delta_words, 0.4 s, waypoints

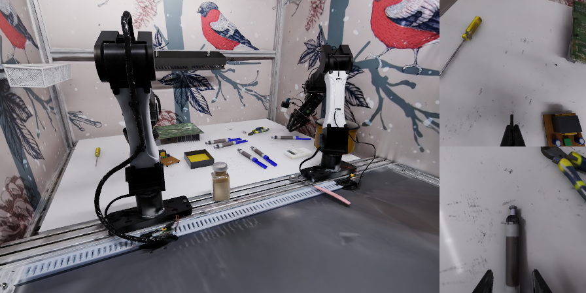R 347 330 1085, -58 81 3, 5 0 100, 39. L -301 296 789, -46 64 62, 75 -9 65, 3. Camera 390, 0 37 93, 100 0 0

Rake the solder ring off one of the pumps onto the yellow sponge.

R left 1 down 9 ccw 1 tipleft 2 open 1 L right 0 tipaway 0 close 3
